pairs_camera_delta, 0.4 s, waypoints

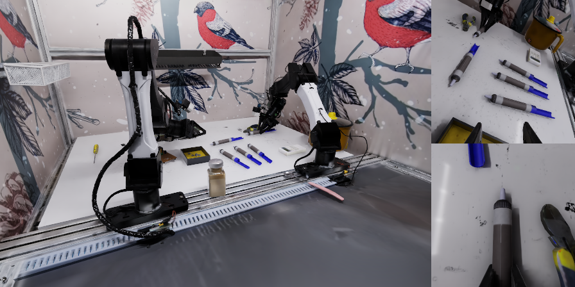R 236 -66 1189, -56 82 6, -40 -33 85, 18. L -62 -42 872, 81 12 57, 58 -8 -81, 40. Camera 390, 0 -93 -37

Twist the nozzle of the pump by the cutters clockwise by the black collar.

R: position x=+0 y=-1 z=+1 rotation rx=+0.1 ry=+0.0 rz=+0.0 grip=+13 | L: grip=+1
